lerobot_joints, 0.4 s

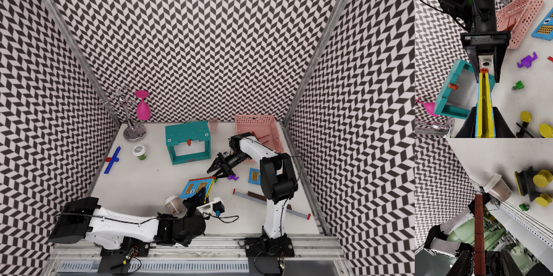R joints 17 111 84 -81 -66 14, 260 -63 166, -39 84 -38, -37 -52 -77, 35. L joints -89 83 42 15 -65 31, 163 -34 200, 92 -35 -19, -36 -50 -79, 14. Camera -119 -55 878, 64 1 -77, 0 -100 -1
{"right_j1.pos": 17.1, "right_j2.pos": 111.4, "right_j3.pos": 83.9, "right_j4.pos": -80.5, "right_j5.pos": -66.4, "right_j6.pos": 13.6, "right_grip.pos": 38, "left_j1.pos": -88.8, "left_j2.pos": 83.2, "left_j3.pos": 42.3, "left_j4.pos": 14.9, "left_j5.pos": -65.3, "left_j6.pos": 30.6, "left_grip.pos": 15}

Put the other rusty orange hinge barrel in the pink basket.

{"right_j1.pos": 17.2, "right_j2.pos": 110.1, "right_j3.pos": 83.3, "right_j4.pos": -80.7, "right_j5.pos": -68.2, "right_j6.pos": 13.3, "right_grip.pos": 37, "left_j1.pos": -88.8, "left_j2.pos": 83.2, "left_j3.pos": 42.3, "left_j4.pos": 14.9, "left_j5.pos": -65.3, "left_j6.pos": 30.6, "left_grip.pos": 0}
